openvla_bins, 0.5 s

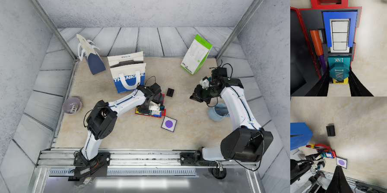R 269 6 759, -42 21 88, 81 53 26, 0. L 1 87 863, 1 43 90, -17 89 -42, 40. Camera 850, 0 -43 -90

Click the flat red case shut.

128 128 128 128 128 128 0 128 128 130 129 129 127 0
